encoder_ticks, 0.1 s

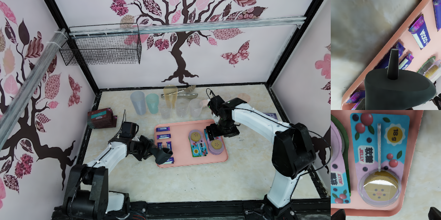R joints 29 107 84 -66 2 17, 312 -140 94, 3 -1 -100, 20 -98 2, 89. L joints -8 78 36 -25 33 -64, 261 187 66, 27 -56 -78, 69 -45 57, 33. Camera -120 76 886, 60 5 -79, 2 -100 -5
2376,3270,3008,1301,2069,2237,89,1956,2935,2462,1759,2421,1322,33

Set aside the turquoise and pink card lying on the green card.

2426,3276,3036,1360,2038,2113,90,1956,2935,2462,1759,2421,1322,0
